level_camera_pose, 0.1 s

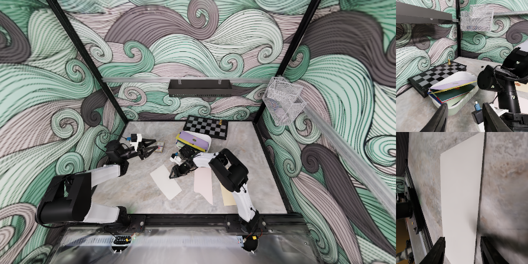R -153 773 298, -72 63 -28, 48 75 45, 43. L -238 576 400, 90 1 43, 43 -1 -90, 44. Camera 801, 0 76 65, 100 0 0
R462693324428563472548575545043 L440644350590501543543499410044

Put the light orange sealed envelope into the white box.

R473687329436573476557566549039 L442646353588503547547483413044
